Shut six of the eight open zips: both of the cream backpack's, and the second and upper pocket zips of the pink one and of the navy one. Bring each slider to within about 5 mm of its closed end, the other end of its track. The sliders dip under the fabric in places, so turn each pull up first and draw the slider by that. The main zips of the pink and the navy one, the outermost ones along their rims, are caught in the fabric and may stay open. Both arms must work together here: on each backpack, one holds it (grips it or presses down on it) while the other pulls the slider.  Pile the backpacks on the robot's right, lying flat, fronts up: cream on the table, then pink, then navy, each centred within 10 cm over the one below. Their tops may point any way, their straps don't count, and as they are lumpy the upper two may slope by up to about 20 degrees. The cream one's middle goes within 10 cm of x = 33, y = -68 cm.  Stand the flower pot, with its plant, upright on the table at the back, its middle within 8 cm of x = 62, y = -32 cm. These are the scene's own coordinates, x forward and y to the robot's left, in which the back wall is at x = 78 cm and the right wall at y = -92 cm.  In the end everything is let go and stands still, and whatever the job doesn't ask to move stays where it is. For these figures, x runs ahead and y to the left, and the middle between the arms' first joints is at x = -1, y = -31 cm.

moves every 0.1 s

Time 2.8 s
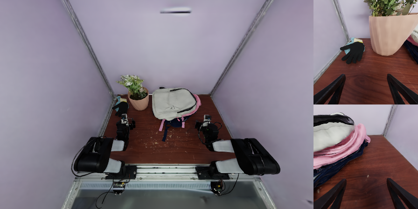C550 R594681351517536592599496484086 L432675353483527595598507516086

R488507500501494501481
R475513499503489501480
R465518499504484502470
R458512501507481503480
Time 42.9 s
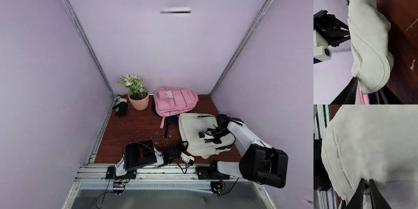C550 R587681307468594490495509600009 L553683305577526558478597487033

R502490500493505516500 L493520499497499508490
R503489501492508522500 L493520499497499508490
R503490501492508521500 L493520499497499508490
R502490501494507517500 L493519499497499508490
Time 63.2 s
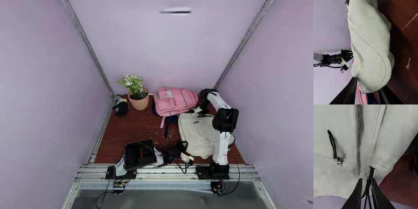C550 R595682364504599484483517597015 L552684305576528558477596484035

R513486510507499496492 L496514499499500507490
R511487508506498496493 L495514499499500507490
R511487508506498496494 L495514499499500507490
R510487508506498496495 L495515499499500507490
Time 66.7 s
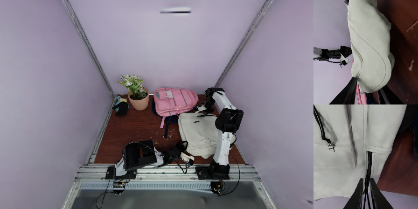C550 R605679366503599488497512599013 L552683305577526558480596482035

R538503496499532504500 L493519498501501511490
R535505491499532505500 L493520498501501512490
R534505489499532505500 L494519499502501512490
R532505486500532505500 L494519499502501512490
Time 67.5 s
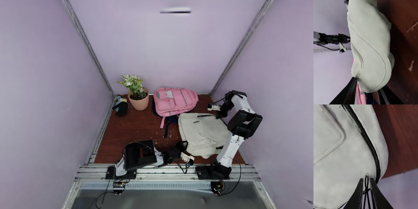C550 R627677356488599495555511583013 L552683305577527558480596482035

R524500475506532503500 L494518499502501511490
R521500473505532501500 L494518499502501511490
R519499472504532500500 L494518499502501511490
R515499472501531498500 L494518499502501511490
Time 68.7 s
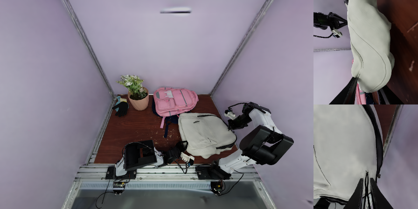C550 R636670326504600505599495510013 L552683305577526558481596481035

R491500468498535496500 L494518499502501512490
R488500469498535496500 L494519499502501512490
R486499469498535496500 L493519498502501512490
R483500471498535496500 L493519498502501512490
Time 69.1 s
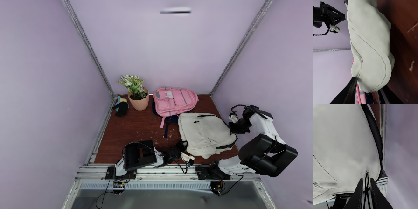C550 R633667317512599502597489481013 L552683305577526558481596481035

R480500471497535496500 L493519498502501512490
R477500472497536496500 L494519499502501512490
R475500473496537496500 L494519499502501512490
R473501475496537496500 L493519498502501512490
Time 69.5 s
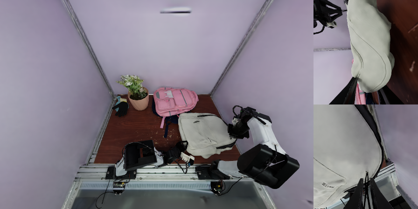C550 R627665309519598496586481453013 L552683305577526558482596481035

R471502476496537497500 L493520498502501513490
R468503479496537498500 L493520498502501513490
R466504481495537499500 L494519498503502513490
R465504484495538499500 L493520498503502513490
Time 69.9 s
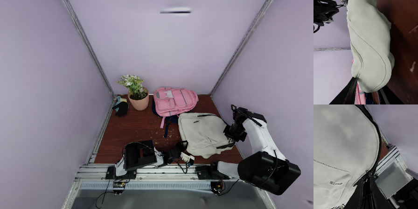C550 R620662303522597486567475430013 L552683305577526558482596480035

R463505486496538500500 L493520498503502514490
R461505490496538500500 L493520498503502513490
R460505493497538500500 L494520498503502513490
R465505496499534500500 L494520498503502513490
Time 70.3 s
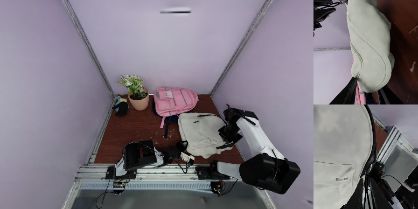C550 R610661299522595477542470414013 L552683305577526558482596480035

R470506500501530500500 L494519499503502513490
R478506502501522502500 L494520498503502513490
R485507503500515503500 L494520498503502513490
R489507504500510503500 L494520498503502513490
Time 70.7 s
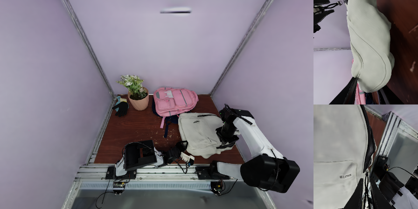C550 R606661298519595475526471408013 L552683305577526558482596481035

R491507504499507503500 L494520498503502513490
R492506504499505503500 L493520498503502513490
R493506504499504503500 L494520498503502513490
R493506504499504503500 L494520498503502513490
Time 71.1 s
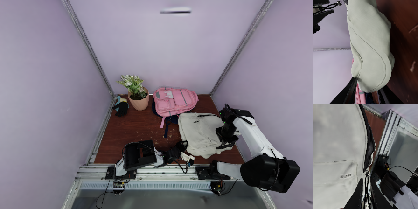C550 R605661298518595475524471407013 L552683305577526558482596481035

R493506504499504503500 L494519498503502513490
R493506505499504503500 L494520498503502513490
R493506505499504503500 L494520498503502513490
R493506504499503503500 L494520498503502513490
R493506504499503503500 L494520498503502513490
R493506504499503503500 L494520498503502513490
R493506505499503503500 L494520498503502513490
R493506504499503503500 L493520498503502513490
R493506504499503503500 L493520498503502513490
R493506504499503503500 L494520498503502513490
R493506505499503503500 L494519498503502513490
R493506505499503503500 L494519498503502513490
R494506504499502503500 L494519498503502513490
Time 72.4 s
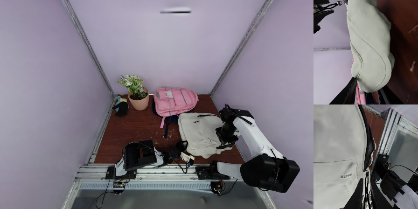C550 R605662298518595475522471407013 L552683305577526558482596481035

R494506505499502503500 L494519498503502513490
R494506505499502503500 L494519498503502513490
R494506505499502503500 L494519498503502513490
R495506505499501503500 L494519498503502513490
R495506505499501503500 L494519498502502513490
R492506505500501502500 L494520498502502513490
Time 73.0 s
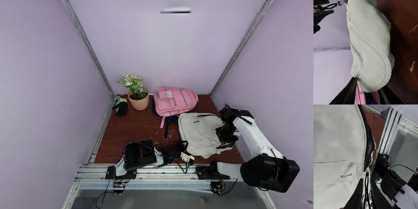C550 R605662298518595475522471407013 L552683305577526558482596481035

R489506505501501502500 L494520498502502513490
R488506504 L493520498502502513490
R487506504 L493520498503502513490
R485506504501500503500 L493520498503502513490
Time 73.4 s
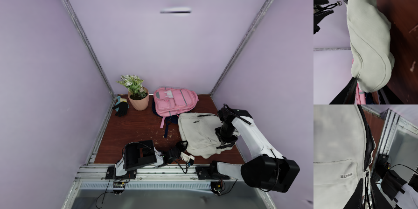C550 R604661298520595475521471407013 L552683305577526559482596480035

R484507504501501504500 L494520498503502513490
R485507503501501505500 L494519498503502513490
R485508503501501507500 L494520498503502514490
R486508503501502507500 L494520498503502514490
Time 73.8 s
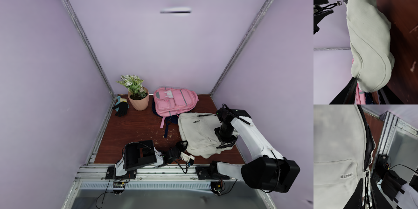C550 R604661298523594476521471407013 L552683305577526559483596480035

R486508503501501507500 L494520498503502514490
R486508504501501507500 L493521498503502514490
R486508504501501507500 L493521498503502514490
R486508504501501507500 L493521498503502514490
R486508504501501507500 L494521498503502514490
R486508504501501507500 L494521498503502514490
R487508504501501507500 L494521498503502514490
R487508504501501507500 L494521498503502514490
R487508504501501507500 L494521498503502514490
R491506503502501505514 L494521498503502514490
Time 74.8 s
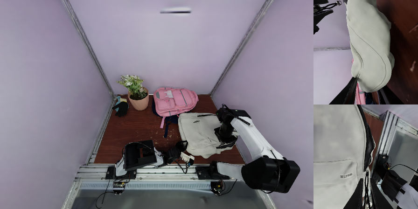C550 R603661298522595476521471406015 L552683305577526559482596481035

R494504502503500502507 L494521498503502514490
R496501501505500500519 L494520498502502513490
R499498498504500496513 L495517498500501510490
R493496498507504503509 L495516498500501509490
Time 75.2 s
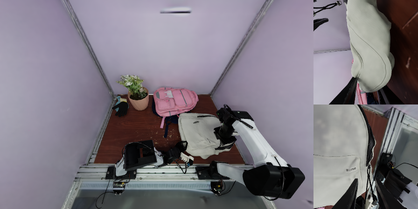C550 R601659299520597485520480404036 L552684305576528559477596484035

R487494496509509510500 L496515498499501508490
R480491496513512516500 L496514498499501507490
R474488498516514520500 L496514498499501507490
R479492500511509515500 L496514498499501507490
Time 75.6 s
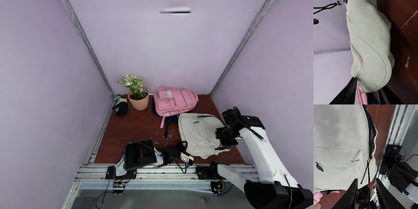C550 R596655297506600500511499401036 L552685305576529559476596484035

R487498501505505510500 L496514498499501507490
R494502503499502505495 L496514498498500507490
R498504503498501503495 L496514498499500507490
R500504503497500501494 L496514498499500506490
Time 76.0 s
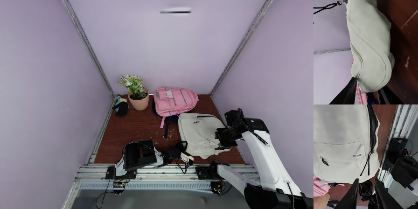C550 R593654297500600504508504400031 L552685305576529559476596484035

R501504503497500500494 L496514498499501507490
R502504502497500500494 L496514498498501506490
R502503502498500500494 L496514498499500506490
R502503502498500500494 L496513498499500506490
